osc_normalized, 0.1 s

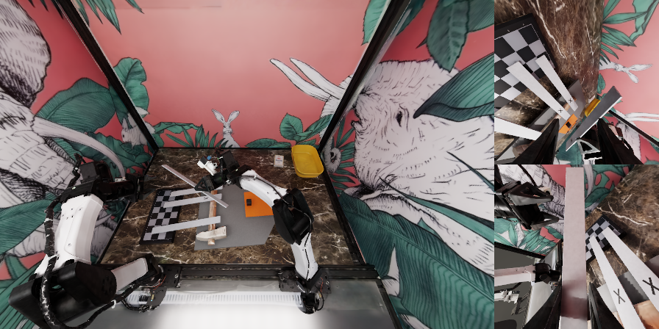R 311 150 198, -19 89 -41, 68 -18 -71, 30. L 301 341 229, 64 -37 -67, 68 -12 72, 49. Camera -43 -67 796, 64 1 -77, 3 -100 1

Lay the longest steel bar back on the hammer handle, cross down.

[-0.025, 0.017, -0.020, -0.050, -0.080, 0.061, 1.00, -0.038, 0.077, -0.015, 0.033, 0.093, 0.048, -0.10]
